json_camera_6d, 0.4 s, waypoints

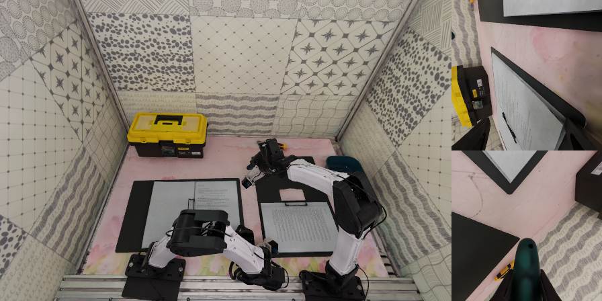R 127 62 982, -29 3 96, -66 -73 -18, 26. L 60 328 857, -9 -26 96, 7 96 26, 81. Camera 902, 3 -67 -75
{"right": {"position": [0.127, 0.062, 0.982], "rotation": [-0.689, 0.685, -0.237, -0.662, -0.728, -0.177], "gripper": 0.026}, "left": {"position": [0.060, 0.328, 0.857], "rotation": [0.994, -0.092, 0.063, 0.072, 0.962, 0.264], "gripper": 0.081}}

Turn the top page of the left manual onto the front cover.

{"right": {"position": [0.127, 0.062, 0.982], "rotation": [-0.689, 0.685, -0.236, -0.663, -0.728, -0.177], "gripper": 0.000}, "left": {"position": [0.059, 0.327, 0.856], "rotation": [0.992, -0.107, 0.069, 0.086, 0.962, 0.258], "gripper": 0.082}}
